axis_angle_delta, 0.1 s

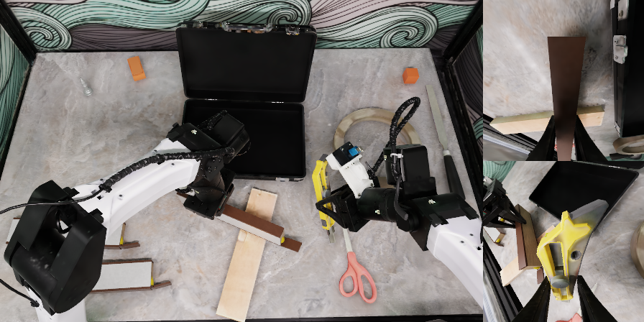R 273 -165 116, 33 59 -73, 61 -73 -31, 36. L 280 56 65, -4 -11 -99, 90 -43 1, 22. Camera -1 7 840, 45 0 -89, 0 -100 0

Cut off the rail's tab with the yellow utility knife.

right position: 1.0 1.0 2.7; rotation: 0.95 -0.01 -0.32 15.3; gripper: 0.0
left position: -0.1 0.2 -0.4; rotation: 0.93 0.15 -0.34 0.9; gripper: 0.0
